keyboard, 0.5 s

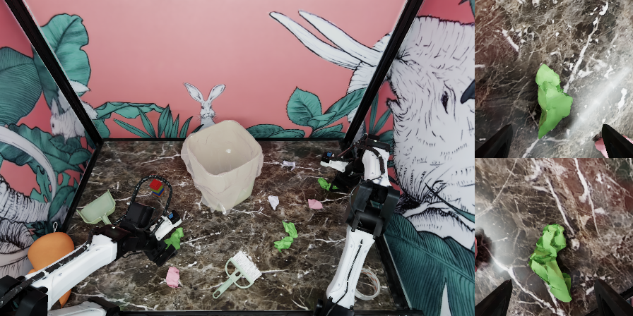R 389 859 585, -28 94 19, 55 0 84, 85. L -235 860 336, 33 90 28, 68 -2 -73, 91. Camera 912, 0 78 63, 100 0 0

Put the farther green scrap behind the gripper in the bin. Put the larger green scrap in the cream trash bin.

R> a3 f21 w3 x1 L> d7 f41 w9
